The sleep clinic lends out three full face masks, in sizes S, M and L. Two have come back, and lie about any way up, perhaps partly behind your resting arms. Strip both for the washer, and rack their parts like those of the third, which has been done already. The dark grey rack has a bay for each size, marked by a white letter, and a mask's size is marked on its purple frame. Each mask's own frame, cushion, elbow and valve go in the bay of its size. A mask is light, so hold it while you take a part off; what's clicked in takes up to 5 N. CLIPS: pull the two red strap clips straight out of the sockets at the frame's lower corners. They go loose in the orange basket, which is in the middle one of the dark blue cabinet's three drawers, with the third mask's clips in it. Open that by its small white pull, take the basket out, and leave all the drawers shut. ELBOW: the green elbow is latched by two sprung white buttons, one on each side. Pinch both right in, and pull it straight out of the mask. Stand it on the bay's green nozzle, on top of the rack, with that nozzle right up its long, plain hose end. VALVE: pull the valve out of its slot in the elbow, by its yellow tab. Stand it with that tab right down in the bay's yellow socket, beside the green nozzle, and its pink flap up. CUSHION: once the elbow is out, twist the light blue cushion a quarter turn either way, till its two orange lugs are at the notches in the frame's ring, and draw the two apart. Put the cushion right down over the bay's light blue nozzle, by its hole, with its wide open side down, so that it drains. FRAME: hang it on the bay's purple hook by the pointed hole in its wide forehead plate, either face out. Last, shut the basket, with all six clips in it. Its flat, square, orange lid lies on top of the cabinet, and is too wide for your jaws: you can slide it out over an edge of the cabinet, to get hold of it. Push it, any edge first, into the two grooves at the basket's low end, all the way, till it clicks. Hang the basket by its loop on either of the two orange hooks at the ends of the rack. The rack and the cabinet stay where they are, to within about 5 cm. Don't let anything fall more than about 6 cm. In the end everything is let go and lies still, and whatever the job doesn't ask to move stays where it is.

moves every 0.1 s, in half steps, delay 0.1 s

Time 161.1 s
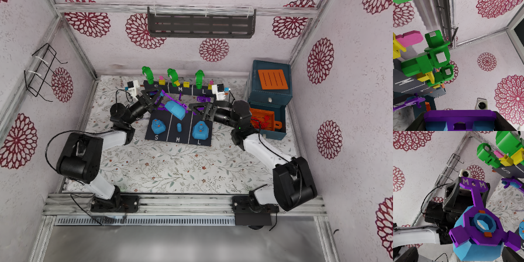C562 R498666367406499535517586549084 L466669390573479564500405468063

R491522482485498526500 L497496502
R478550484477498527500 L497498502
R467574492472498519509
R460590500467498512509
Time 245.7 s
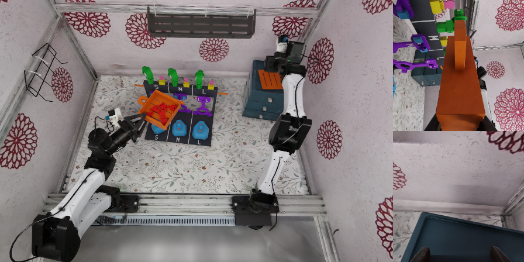C562 R589674441498556583600500503060 L453673360565499576503400496036

R502528503493498500500
R500520500494498502500
R500508500
hold
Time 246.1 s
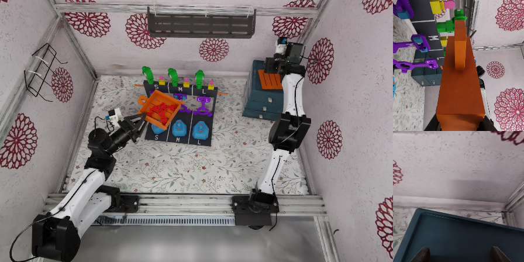C562 R590678441498559581600500503060 L453673360565499576503400496036

R496494501
R496494501
R497496500
R498496501
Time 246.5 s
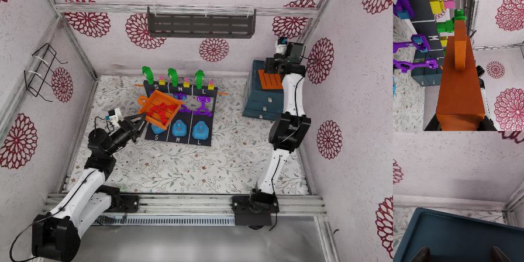C562 R590678441497559581600501503060 L453673360565499576503400496036

R498496501
R498496501
R500496500
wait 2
R501502504506500498500
R502508509509500498500
R502526506506500498500
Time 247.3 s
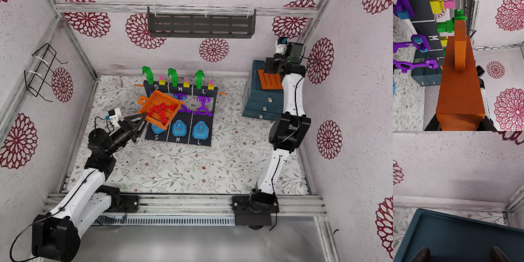C562 R590678442497558581600501503060 L453673360565499576503400496036

R501532502
R499530496504500499500
R499534488500500500500
R500532487496502501500
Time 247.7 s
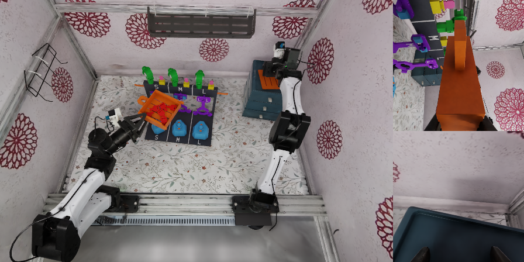C562 R590683443496556583600500504060 L453673360565499576503400496036

R502528489494504499500
R502528476491506502500
R503530463490506500500
R502530449488508501500
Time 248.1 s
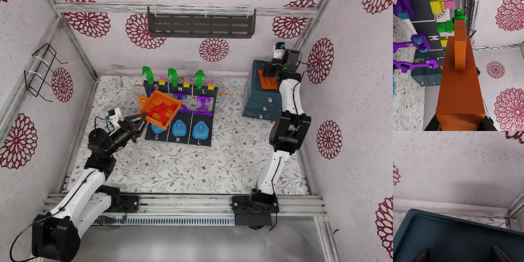C562 R590683443496552585600500504060 L453673360565499576503400496036

R500530440486510501500
R502532436486510501500
R504532435486512501500
R503534433486512501500
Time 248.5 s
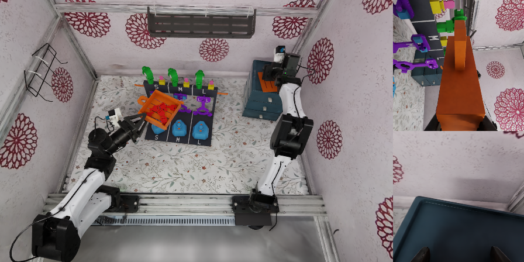C562 R589683437497552585600501503060 L453673360565499576503400496036

R503534433486512501500
R503536433484512502500
R501538434481510502500
R502538449481508502500
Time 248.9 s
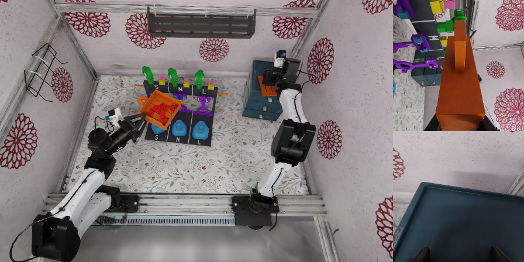C562 R589683430500552586600500500060 L453673360565499576503400496036

R503540460482508503500
R503548463480508503500
R501556457474508505500
R502530459475506503500
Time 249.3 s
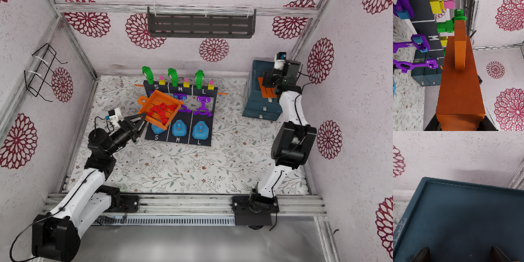C562 R589683428500552585600500499060 L453673360565499576503400496036

R501504462475506503500
R497476470482504506500
R495446484493504508500
R487446475503500518500
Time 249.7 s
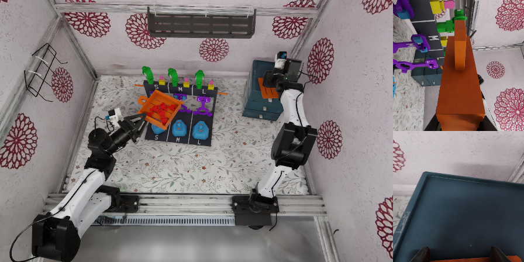C562 R588681426500557582600501499060 L453673360565499576503400496036

R477456459506498528500
R473474423505498541495
R474472397507500547495
R475466399511504544500
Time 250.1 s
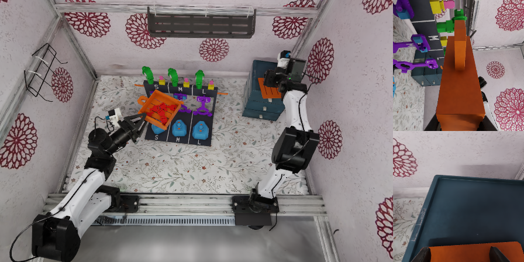C562 R586678420493556582599514499057 L453673360565499576503400496036

R474460415514506539500
R474460445516506535495
R475468463515506536495
R480474463514508539500
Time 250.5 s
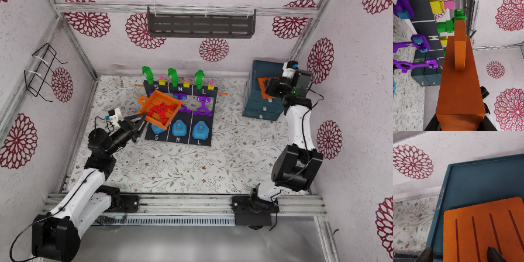C562 R583674407485550585595532497052 L453673360565499576503400496036

R480480450515512544500
R480482443513512545500
R481478444514514542500
R486468461518514541494
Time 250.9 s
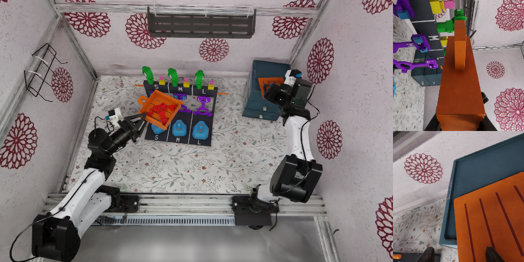C562 R581674399481544588586550494051 L453673360565499576503400496036

R489466471518514541494
R492478469517516547500
R492490459514518549500
R495492459515518551495
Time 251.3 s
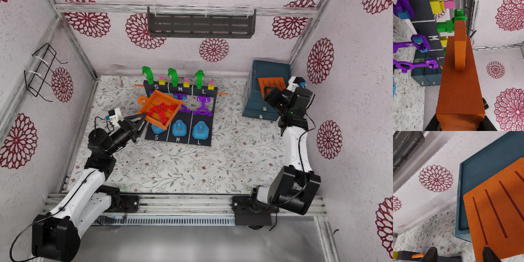C562 R579673394479535591574567491046 L453673360565499576503400496036

R499480471519518548495
R505474479521520549500
R509478478524520552500
R514488475522522553500
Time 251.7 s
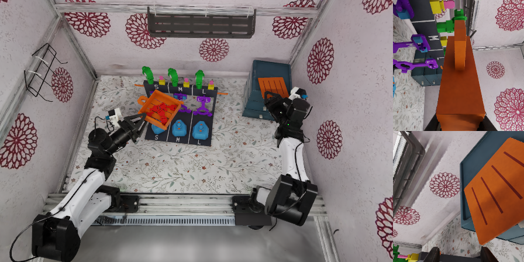C562 R578675389480526595555583489041 L453673360565499576503400496036

R519492476523524555500
R527480483529524553494
R535468487534526552494
R547484490533530551495
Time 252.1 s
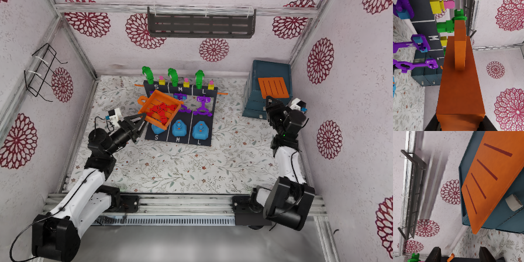C562 R580678386484515598530595490037 L453673360565499576503400496036

R557510493527532553500
R555540497515530546500
R550550497506526538500
R535520497508518524500
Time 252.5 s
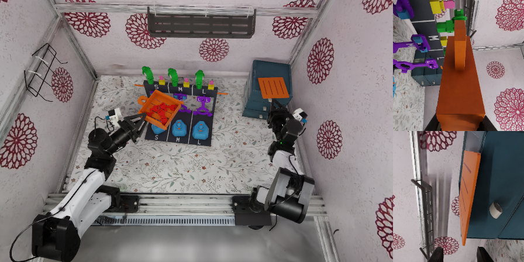C562 R586684386494506600505600494034 L453673360565499576503400496036

R524498495511514512500
R515488494511510504500
R510494493507508502500
R510502493502506503500
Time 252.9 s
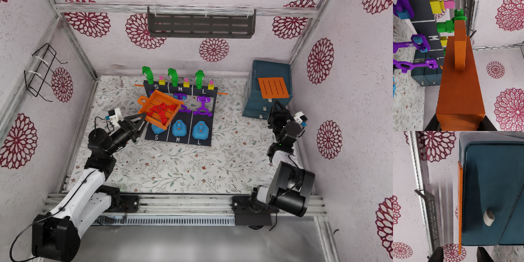C562 R589685386498503600499600497034 L453673360565499576503400496036

R510506493500506503500
R508506494
R505502496
hold
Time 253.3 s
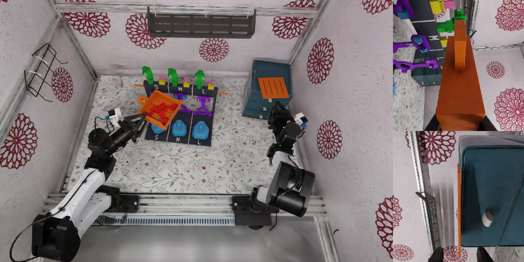C562 R590686385500503600497600497034 L453673360565499576503400496036

hold
hold
hold
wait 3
R500496513503492498492
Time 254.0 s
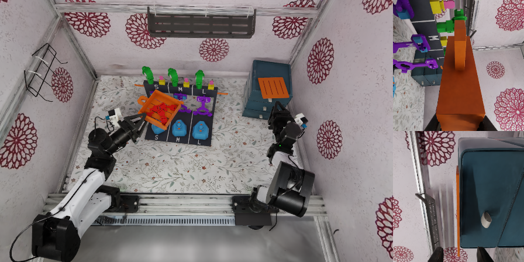C562 R590686385501503600497600497034 L453673360565499576503400496036

R502494526503486498492
R511498544502486499500
R514494559502488499500
R502486563503488498500
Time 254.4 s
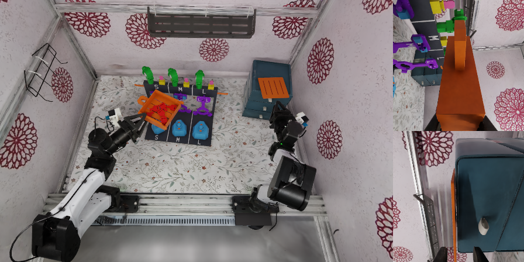C562 R592687388499504600497600496026 L453673360565499576503400496036

R491486562503488498500
R485488544503490498500
R486492528503492498500
R488496517503494498500
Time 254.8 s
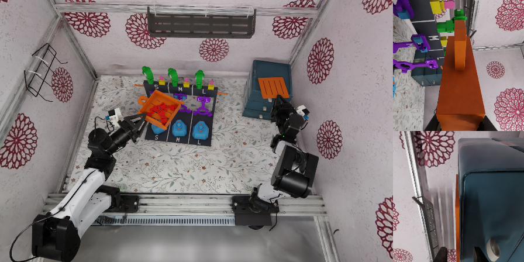C562 R593686395496503600497600497026 L453673360565499576503400496036

R492496513502494499500
R492498513
R492498513
R491498512
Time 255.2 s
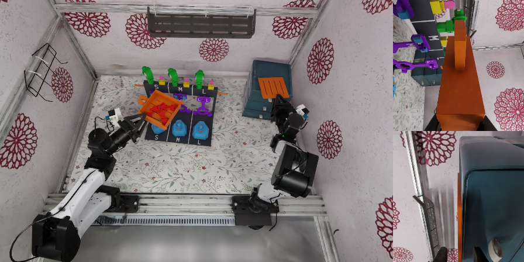C562 R593686396496502600497600498026 L453673360565499576503400496036

R493498508
R495500504502498499474
R498500501500498500474
R500500500500500500491
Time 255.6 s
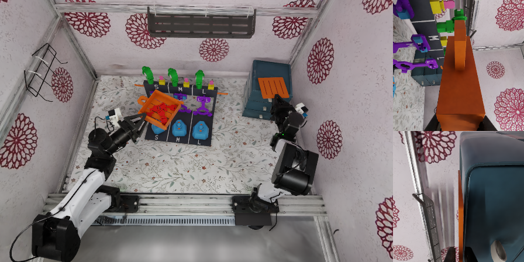C562 R592686397494502600497600498006 L453673360565499576503400496036

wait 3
R502494493497500500498
R503488488494500502498
R505472484497500500498
R503458480502500499498
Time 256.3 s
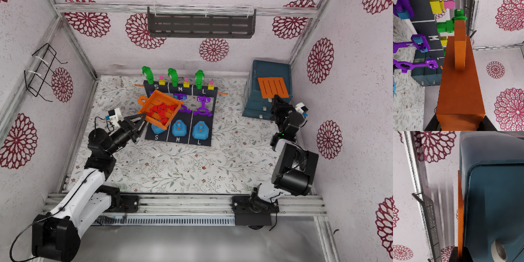C562 R592685397493503600497600497003 L453673360565499576503400496036

R504462485
R506470488
R507480492
R507484492
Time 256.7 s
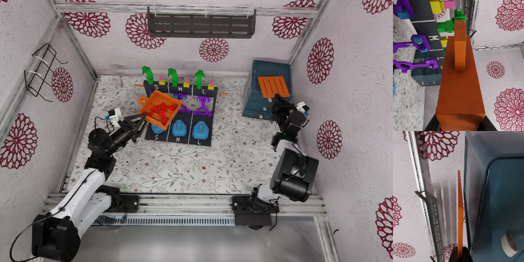C562 R591682396492503600497600497003 L453673360565499576503400497036

R507482492
R507480492
R505480494
R502486496
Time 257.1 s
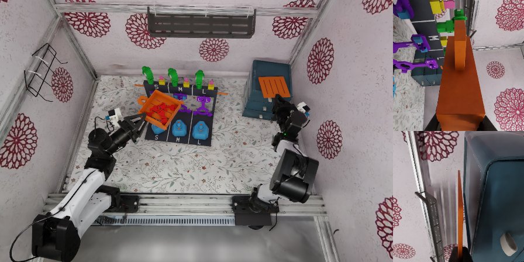C562 R592681395493503600497600497003 L453673360565499576503400497036

R500494500
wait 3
R472500496498492501498
R441500491496484501498 L500498500
R401492481496472501498
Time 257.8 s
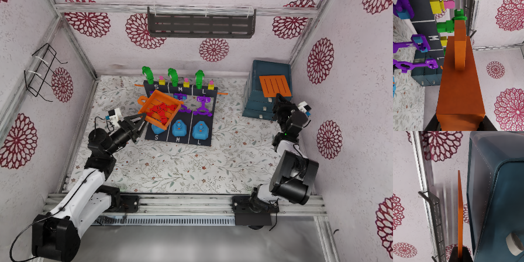C562 R591680395492502600498600498003 L453673360565499576503400497036

R370488472497462500498
R355494458496456501498
R352506448494454502498
R355518438491454502498
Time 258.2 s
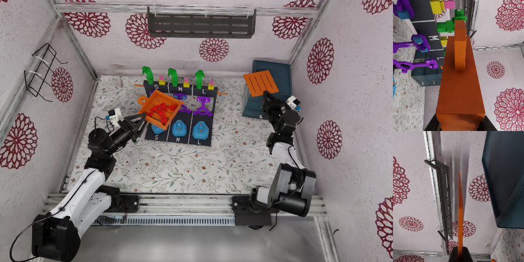C562 R572672391474498596499600502003 L453674360565500576503400497036

R357518432488454501498
R366520423488452501498
R370520415490452500498
R378526406490452500498
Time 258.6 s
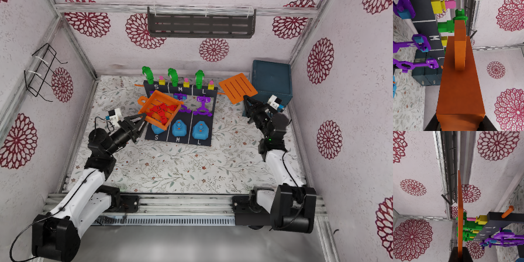C562 R549668380450496586500600504003 L453674360565500576503400497036

R380530399487452500498
R390532392489450498498
R397532387489450498498
R411534387489452498498
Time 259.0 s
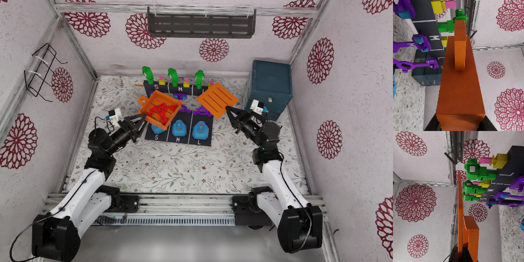C562 R530665364429495570499600506003 L453674360565500576503400497036

R421534387490454497498
R440534405492462499498 L495500504498496501490
R452534426490470497498 L490502507498492501490
R473538460488482497498 L503498500498494501490
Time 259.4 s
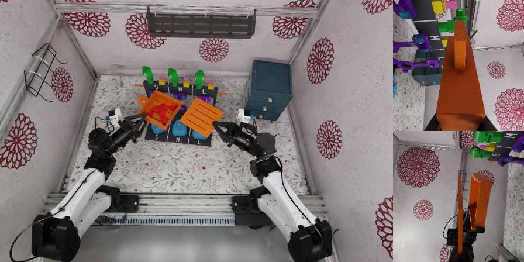C562 R517664346414493550497600509003 L453674360565500576503400498036

R486540485485492496498 L514492495
R494540499486498498498 L528484487503500500490
R497540502486500498498 L537480480504504499490
R497538502488500497498 L523482488
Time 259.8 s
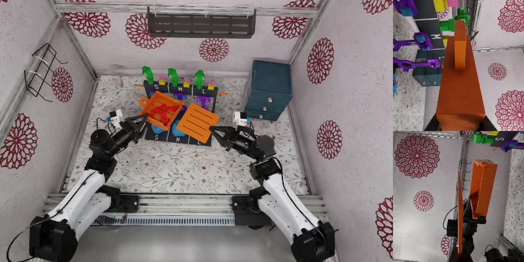C562 R515664343411493545497600509003 L455674359564501576504400498036

R497532502489500498498 L509488496
R497526502490500497498 L500492503
R497518502492500499498 L500494503
R498510504 L501492502
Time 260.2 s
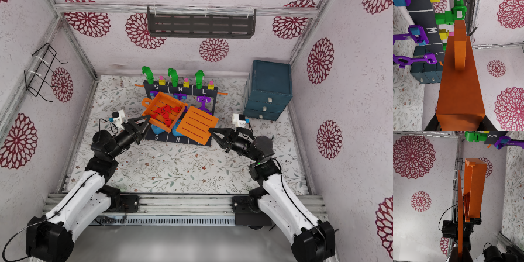C562 R515667342411496545498600505003 L457673358565501576503400498036

R501506504 L501492502
R501504504 L503494500
hold
hold
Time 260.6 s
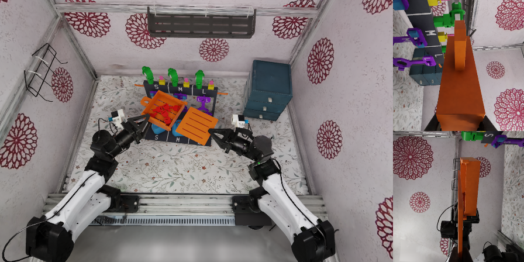C562 R514668343411497545498600503003 L457672358564500577503400497036

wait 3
L500500497498500501490
L504500495496498501490
L506496491497496500490
L506492488
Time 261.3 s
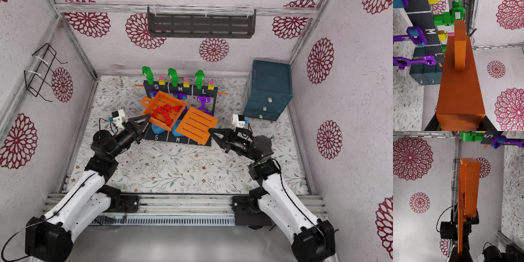C562 R514669343411497545498600503003 L458672358564500576504400497036

L504492489
L504492492500494500490
L510498493
L512502493
